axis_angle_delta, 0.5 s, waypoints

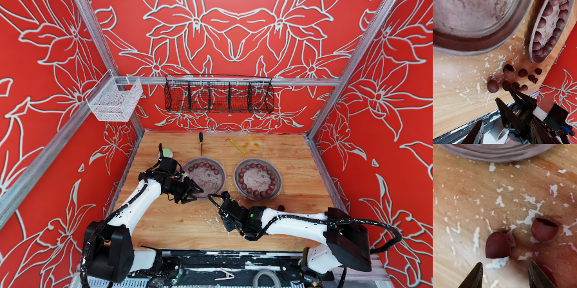R 189 3 52, 41 28 -87, 48 -87 -6, 43. L 249 140 143, 9 -73 -68, 36 -62 70, 48. Camera -92 60 861, 66 0 -75, 1 -100 1

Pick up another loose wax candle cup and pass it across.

right position: 0.4 1.3 0.7; rotation: 0.43 -0.74 0.52 10.0; gripper: 4.4
left gripper: 4.7
